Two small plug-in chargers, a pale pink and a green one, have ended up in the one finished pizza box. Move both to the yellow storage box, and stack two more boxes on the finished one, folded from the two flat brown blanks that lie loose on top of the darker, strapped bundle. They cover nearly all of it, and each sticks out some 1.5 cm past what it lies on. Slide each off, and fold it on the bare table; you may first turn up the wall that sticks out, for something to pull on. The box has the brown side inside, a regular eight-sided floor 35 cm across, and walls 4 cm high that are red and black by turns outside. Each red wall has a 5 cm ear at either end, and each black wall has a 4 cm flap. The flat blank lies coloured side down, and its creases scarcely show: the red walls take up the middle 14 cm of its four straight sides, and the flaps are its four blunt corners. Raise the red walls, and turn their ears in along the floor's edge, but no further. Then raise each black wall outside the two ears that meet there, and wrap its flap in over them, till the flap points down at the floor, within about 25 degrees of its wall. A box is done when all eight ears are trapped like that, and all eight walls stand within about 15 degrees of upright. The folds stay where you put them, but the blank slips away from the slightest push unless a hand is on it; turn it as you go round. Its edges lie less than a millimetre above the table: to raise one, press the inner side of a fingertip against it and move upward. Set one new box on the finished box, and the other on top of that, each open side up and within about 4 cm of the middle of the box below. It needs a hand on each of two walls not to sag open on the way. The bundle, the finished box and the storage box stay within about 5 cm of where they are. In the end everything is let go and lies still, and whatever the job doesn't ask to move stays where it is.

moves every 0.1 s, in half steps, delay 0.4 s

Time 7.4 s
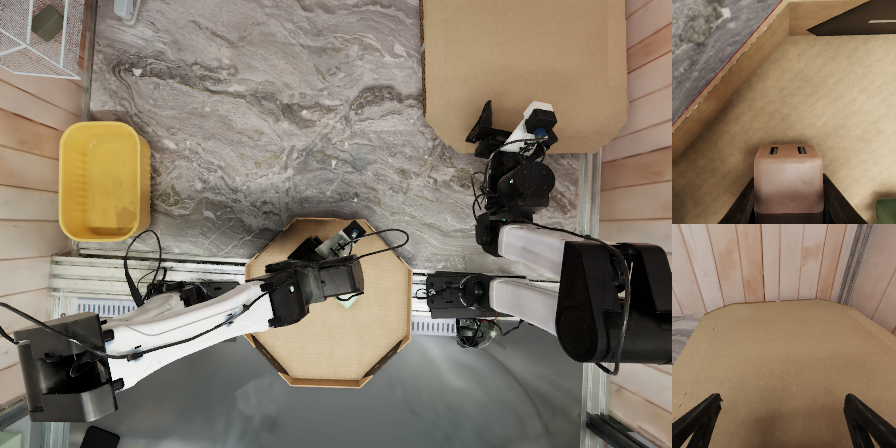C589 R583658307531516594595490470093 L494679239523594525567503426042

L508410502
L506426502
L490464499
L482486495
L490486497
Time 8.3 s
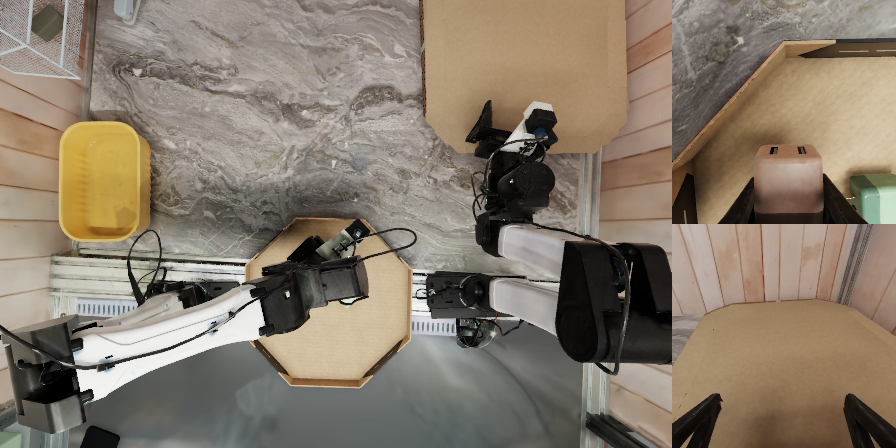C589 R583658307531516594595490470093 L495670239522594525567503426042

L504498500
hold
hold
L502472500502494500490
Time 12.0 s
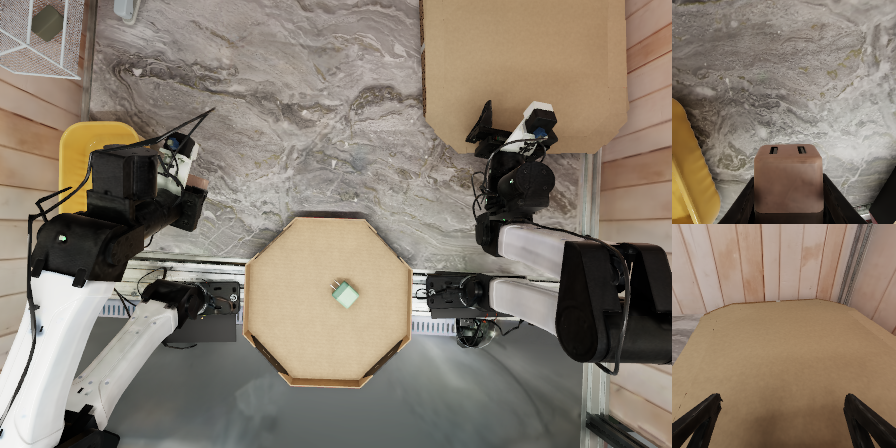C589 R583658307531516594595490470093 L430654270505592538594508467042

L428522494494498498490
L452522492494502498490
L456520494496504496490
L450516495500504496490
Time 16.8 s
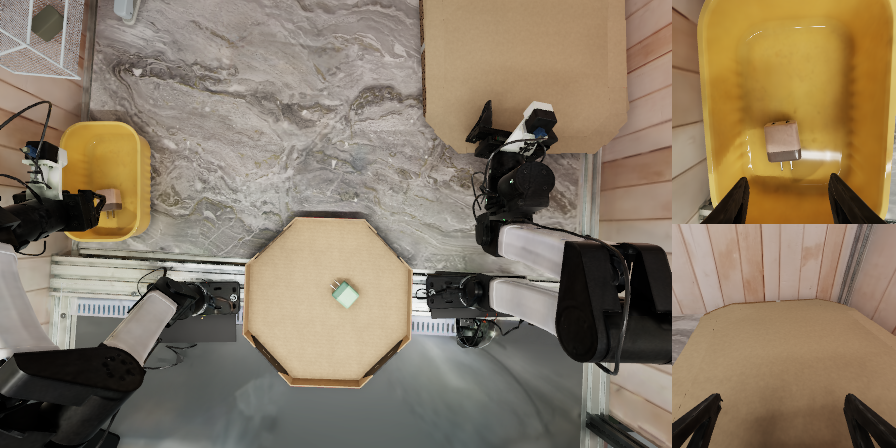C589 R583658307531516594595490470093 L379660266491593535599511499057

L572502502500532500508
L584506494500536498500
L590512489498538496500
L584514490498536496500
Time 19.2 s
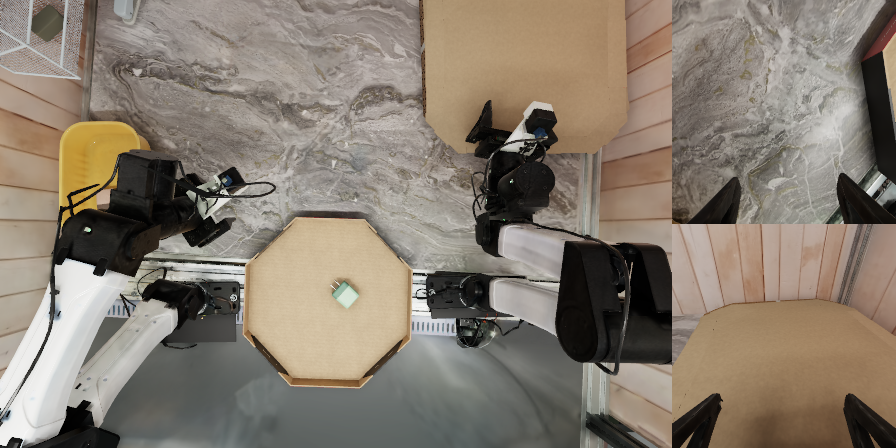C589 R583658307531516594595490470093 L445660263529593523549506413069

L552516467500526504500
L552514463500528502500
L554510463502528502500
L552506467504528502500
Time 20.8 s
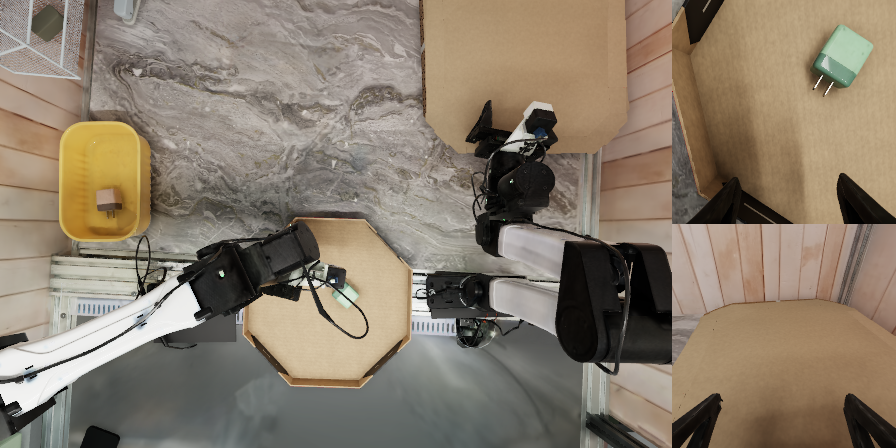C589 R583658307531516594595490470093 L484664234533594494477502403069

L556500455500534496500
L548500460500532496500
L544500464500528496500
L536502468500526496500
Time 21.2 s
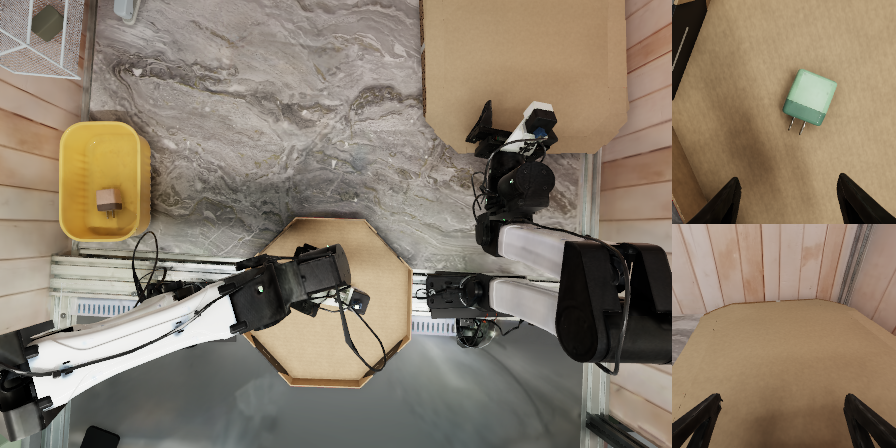C589 R583658307531516594595490470093 L494665226531594488460502409069

L529500475500520496500
L519508485500522496500
L510514492500522498500
L504520496500522498500
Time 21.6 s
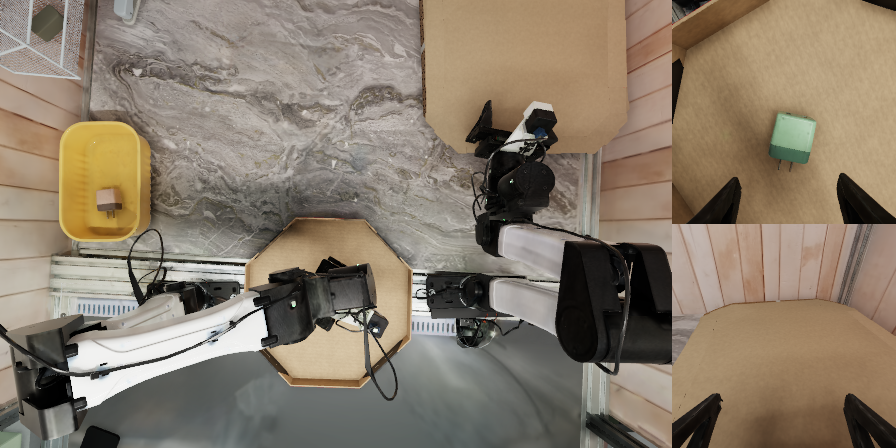C589 R583658307531516594595490470093 L501665220529594484447502415069

L504520498500522498500
L504520500498522496500
L502522500498520498500
L500518500498518498500
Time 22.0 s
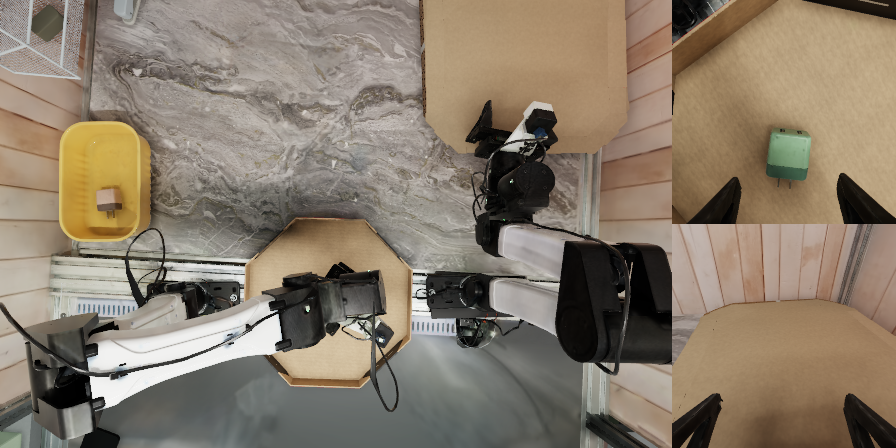C589 R583658307531516594595490470093 L503666218528594481440501420069

L498514502500512498500
L498508502500506498500
L498508504
L496508504
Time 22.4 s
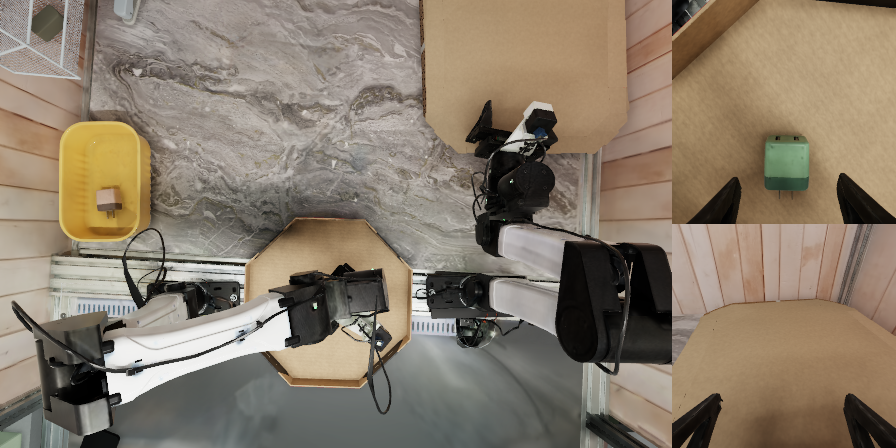C589 R583658307531516594595490470093 L504669217526594478433501426069

L496508504
L494508502
L494508502
L494508500
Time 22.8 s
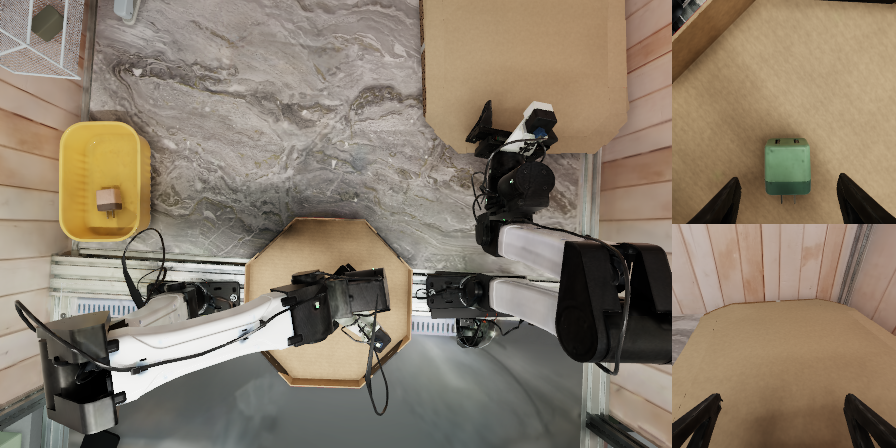C589 R583658307531516594595490470093 L504669217527594478431503428069

L496504500
L498502498
L498502500
hold
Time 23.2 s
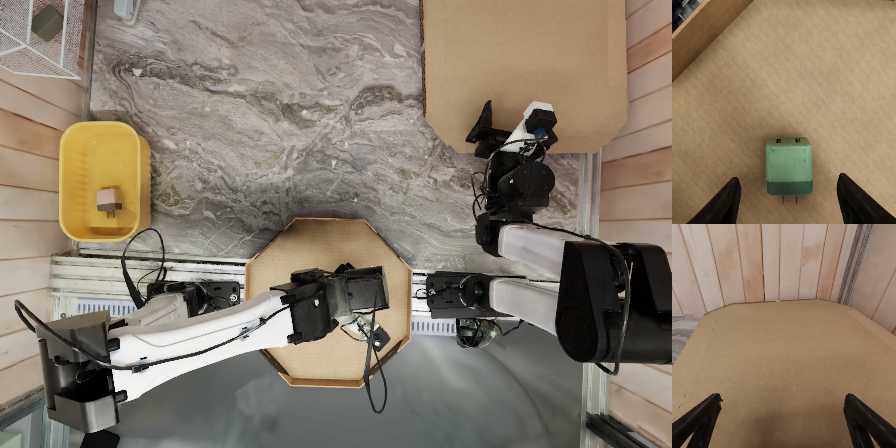C589 R583658307531516594595490470093 L504669218527594477431502428069

hold
L498530500500502500500
L496556500
L498554502
L506536502
L516512503502502492500
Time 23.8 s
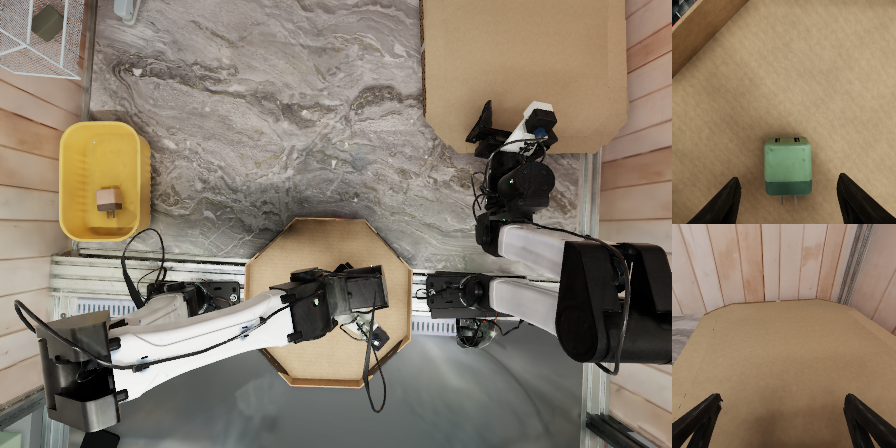C589 R583658307531516594595490470093 L503670218527594477431502428069

L516502503502502492495
L508504502500502496495
L504502502500500498460
L502502502500500498460
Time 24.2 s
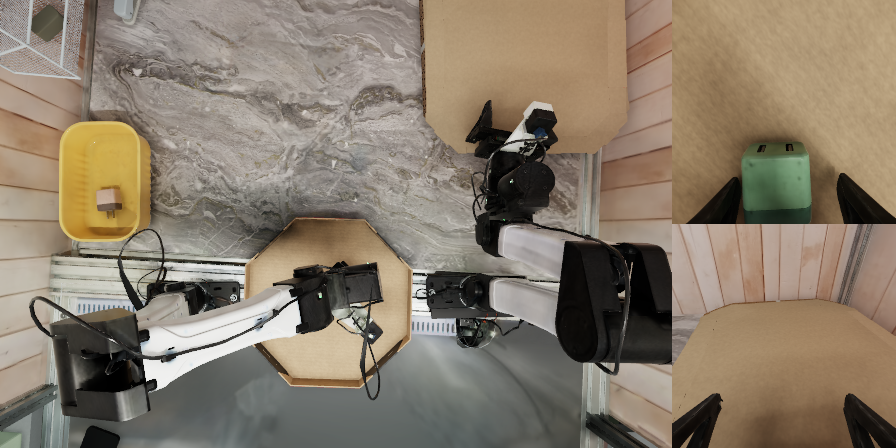C589 R583658307531516594595490470093 L502678218525594477430501429069

L502500500500500500467
L502500500500500500475
L502498500500500500475
L502498500500500500475
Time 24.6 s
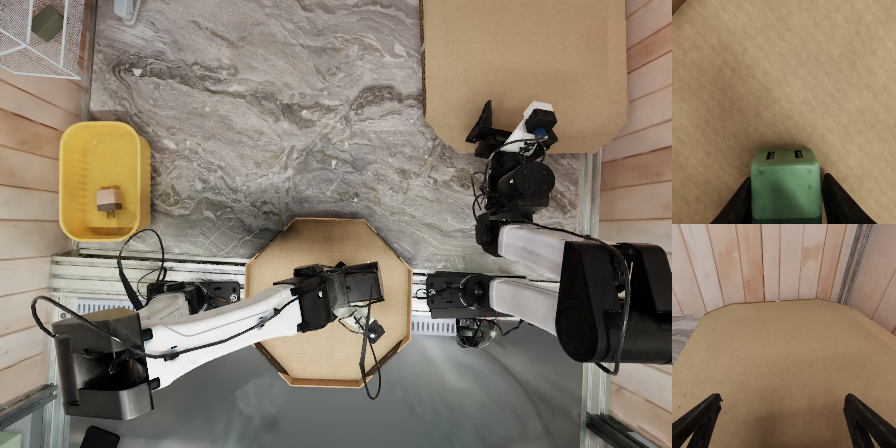C589 R583658307531516594595490470093 L503679218526594477430502429042

L502452500
L502406500
L504410500
L502428500
L490464499
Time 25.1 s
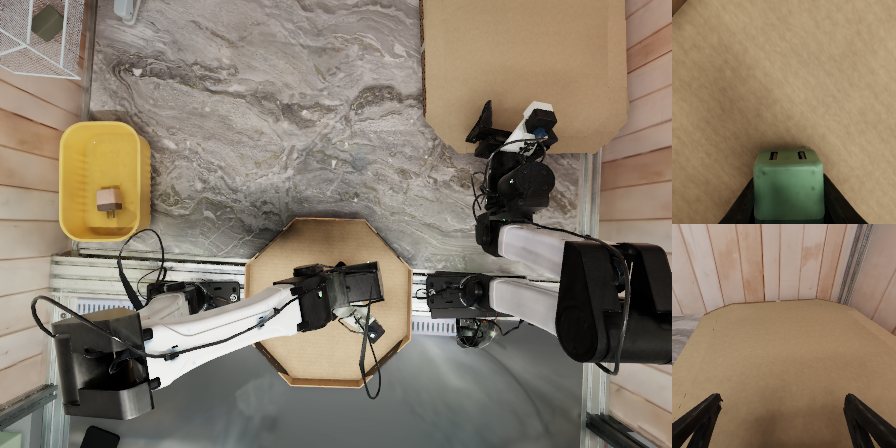C589 R583658307531516594595490470093 L503679218525594477430501429042

L490484499
L498484500
L502482500
L504482500
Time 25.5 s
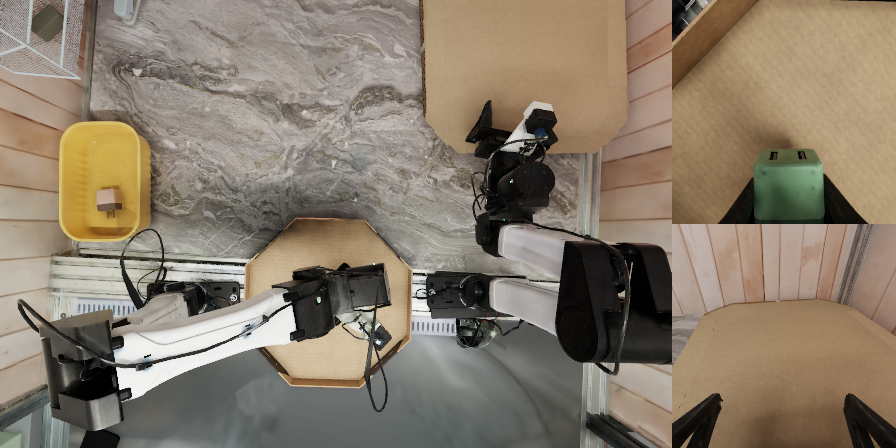C589 R583658307531516594595490470093 L504669218526594477430502429042

L506484502502500494490
L508486502502500494490
L506492502
L504498500
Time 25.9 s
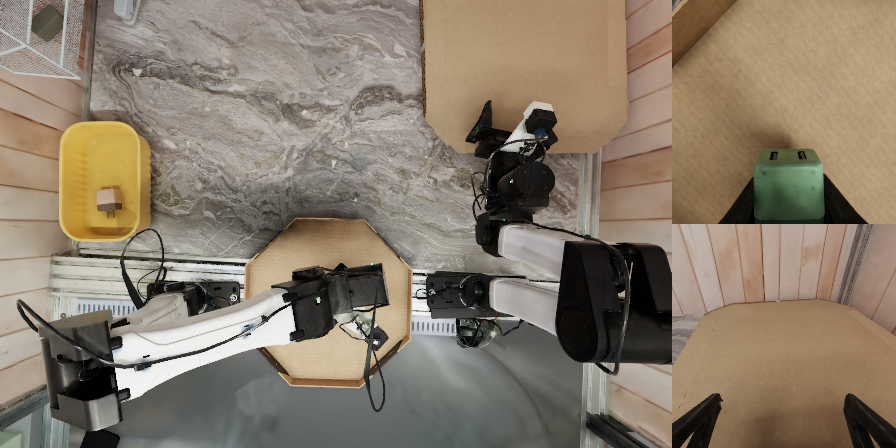C589 R583658307531516594595490470093 L502669218524594476430500429042

hold
hold
L502472502500484500490
L502444502502470500490
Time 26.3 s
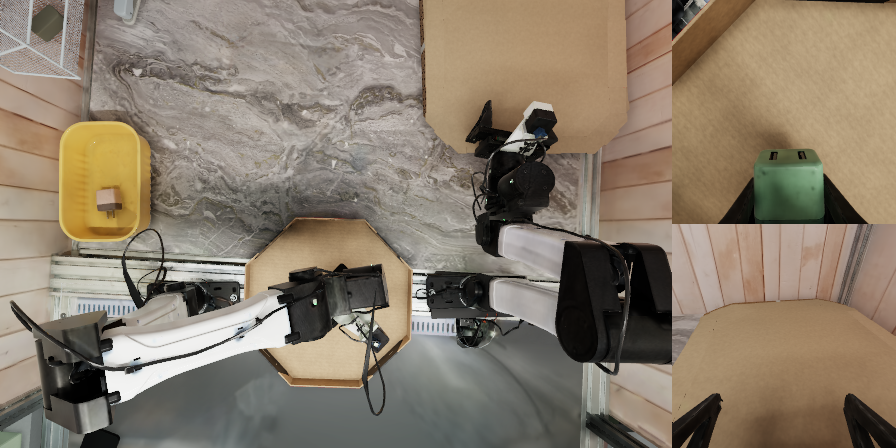C589 R583658307531516594595490470093 L503667218526594477430502429042

L502420504502456498490
L498410504504446500490
L469446522502448504490
L444484543501452510490
L425512564501454512490
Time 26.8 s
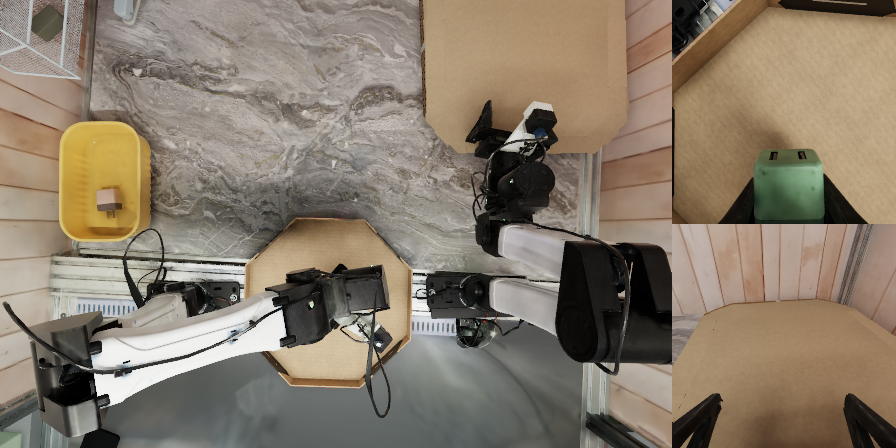C589 R583658307531516594595490470093 L504660219531593479437504422042

L439524551503466514490
L440526549503470512490
L441522553502470508490
L427524562502466508490
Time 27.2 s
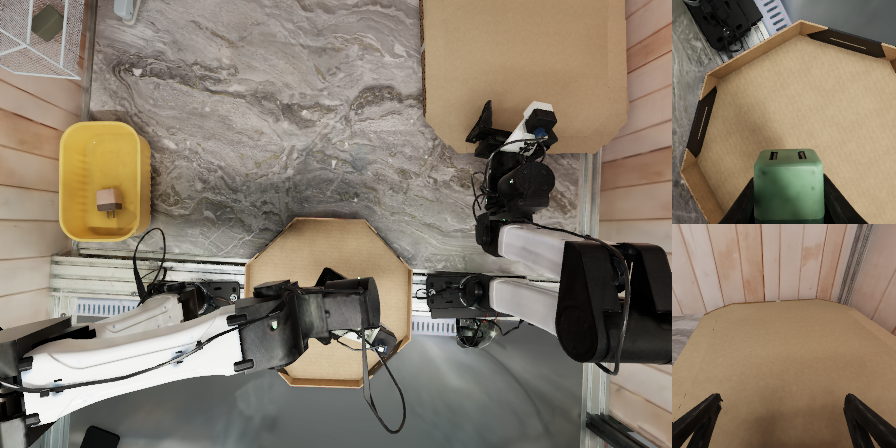C589 R583658307531516594595490470093 L500651222537592486456504410042

L444518549502472506490
L446518545502474506490
L442522549502472508490
L427524560500468508490
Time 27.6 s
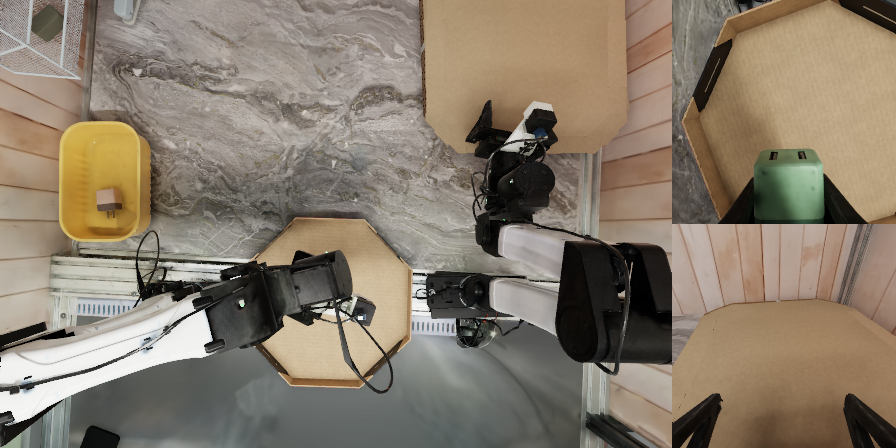C589 R583658307531516594595490470093 L491652230537593492470504405042

L444520545502476508490
L444520541500478508490
L440522543500478508490
L425524556500470508490
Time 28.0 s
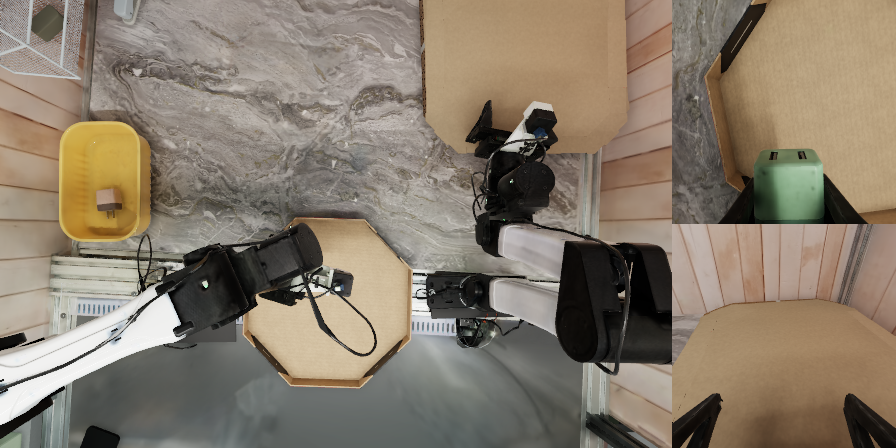C589 R583658307531516594595490470093 L482652238538592498486504401042

L444520537500480508490
L445520531498482506490
L440522533496480508490
L422524546496472508490
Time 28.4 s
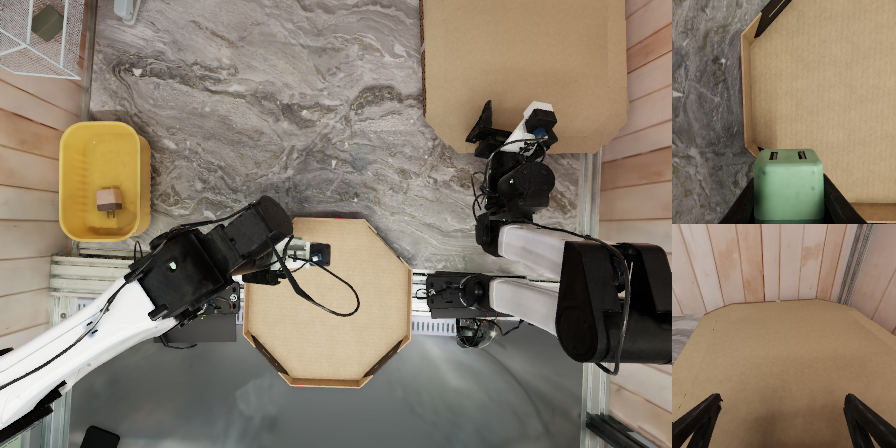C589 R583658307531516594595490470093 L474653247538592506501506400042

L443520529496482506490
L445520523496484504490
L439522525496482504490
L426522534494474504490
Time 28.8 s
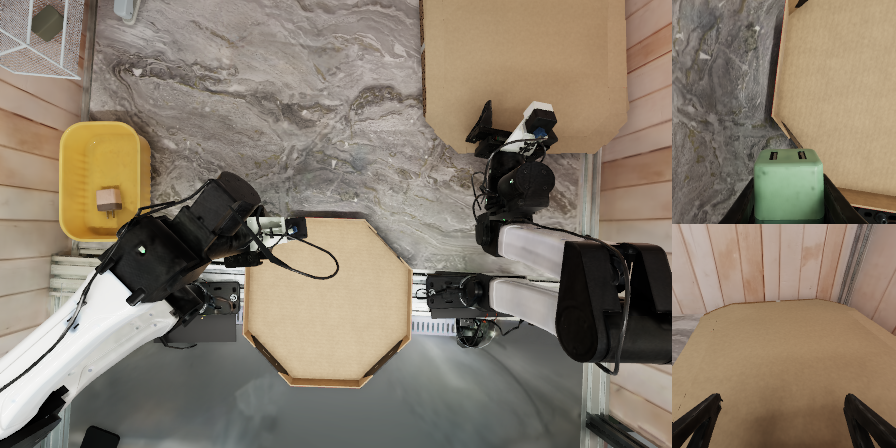C589 R583658307531516594595490470093 L465653254536593512515507401042

L445520521494482504490
L449520519494486502490
L441520521494482502490
L425522530494476502490
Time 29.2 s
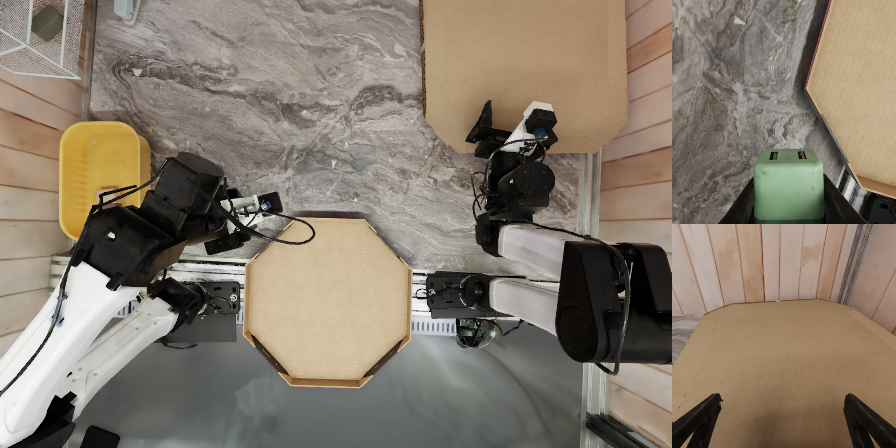C589 R583658307531516594595490470093 L455653261533593518529508405042

L447522517494484502490
L451522515492486500490
L445522519492482500490
L427522528492474500490
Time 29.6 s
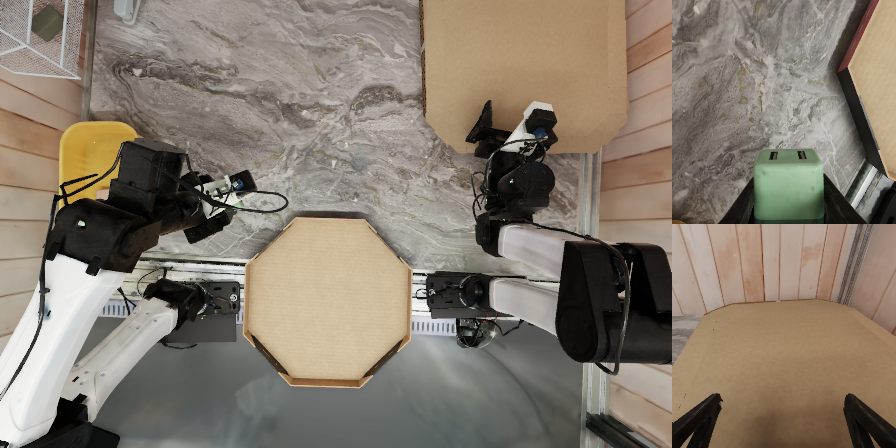C589 R583658307531516594595490470093 L445653266530593523542509410042

L447518519494482500490
L449512521498484500490
L443508527500482498490
L428510536500474498490
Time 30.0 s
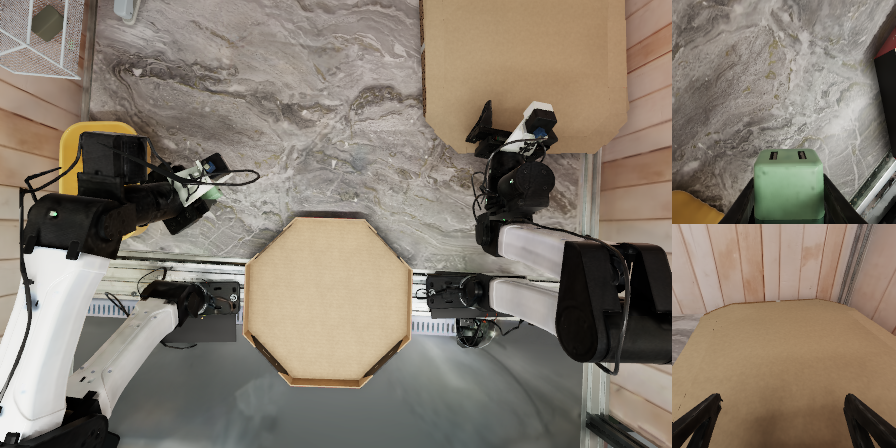C589 R583658307531516594595490470093 L434655270526593525553508416042

L447508529500482500490
L447506529500484500490
L439506527500480500490
L420508532500472498490
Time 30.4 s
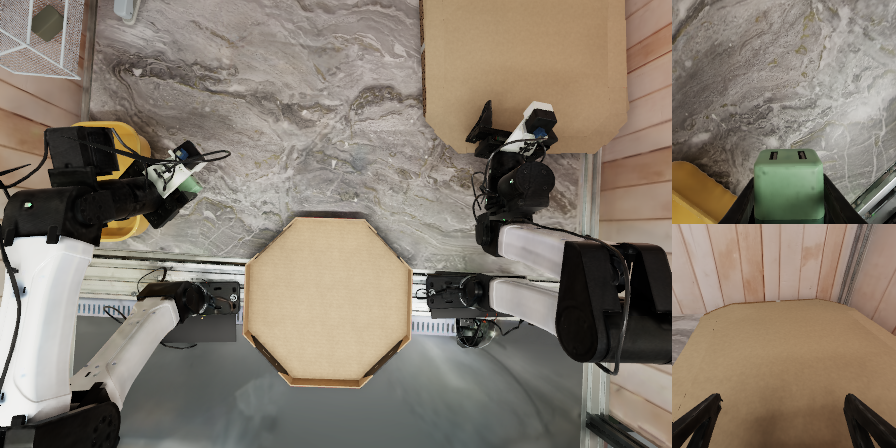C589 R583658307531516594595490470093 L424656273522594528564508424042

L443510525500480498490
L445508525500482498490
L439506527502480500490
L422508532502474500490
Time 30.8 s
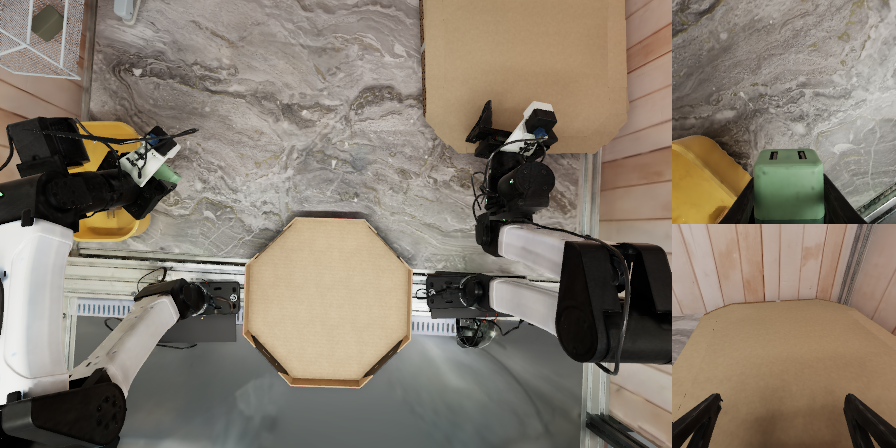C589 R583658307531516594595490470093 L414656277517594531574508433042

L439510525500480500490
L441510525500480500490
L433510525500476500490
L415510528500470500490
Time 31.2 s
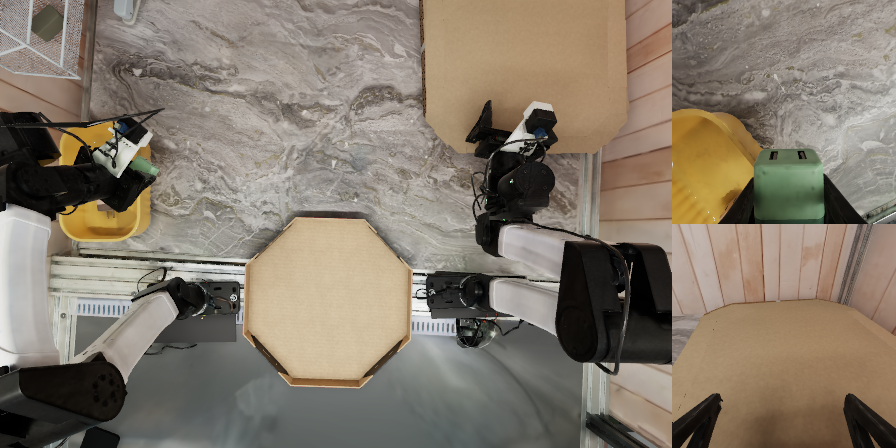C589 R583658307531516594595490470093 L404657280513593533582509443042

L435512523498476500490
L437512523498476500490
L431512524498472500490
L411514527498466500490
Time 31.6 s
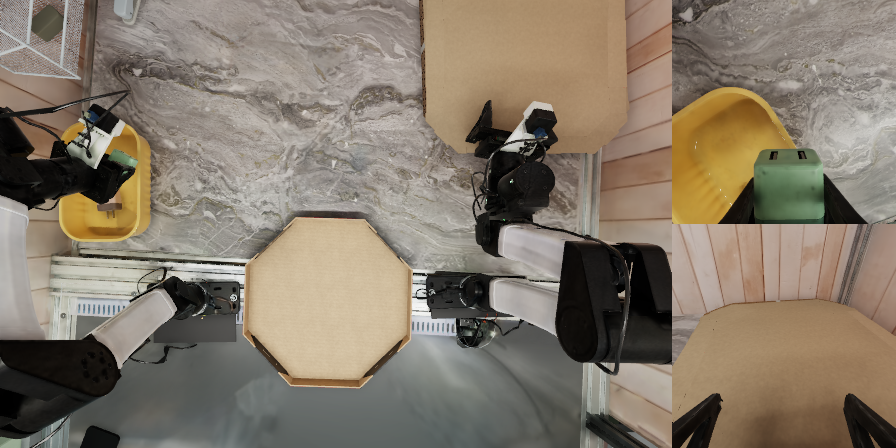C589 R583658307531516594595490470093 L393657283509593535588510453042

L429516520498472500490
L458546510496470500490
L484574503496464500490
L492578498494464500490
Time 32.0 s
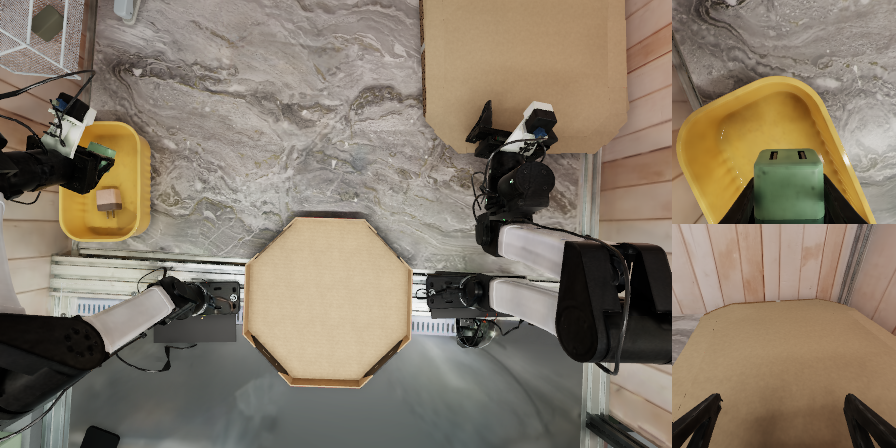C589 R583658307531516594595490470093 L384657287505593537593510464042

L492590496494460500490
L488592507498456504490
L490584507498462504490
L490574503496472504490
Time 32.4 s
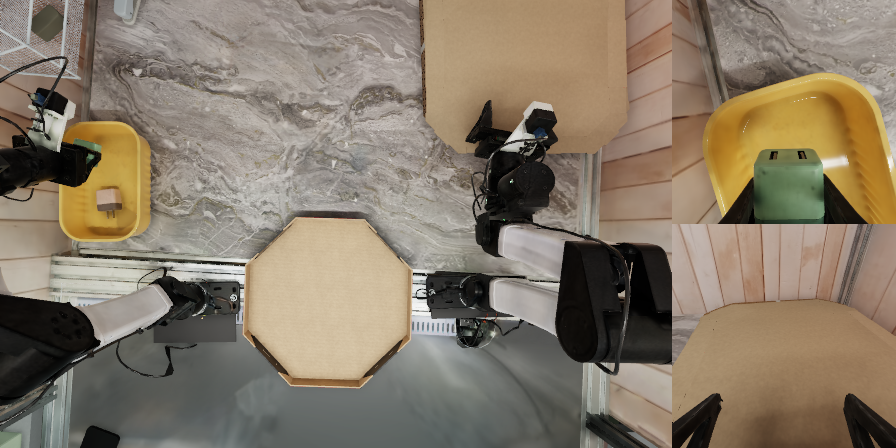C589 R583658307531516594595490470093 L379663287500593537597509478042

L486558507498482504490
L488546507500488504490
L494542500498492502490
L498534496496496502517
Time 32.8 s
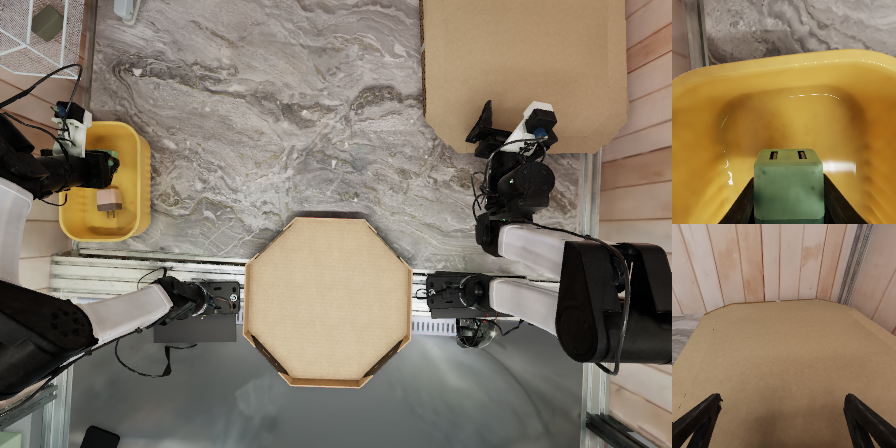C589 R583658307531516594595490470093 L380674287494593535599509493042

L500528496494496502517
L502526492494496500515
L503528490492496500500
L503528488492498500500
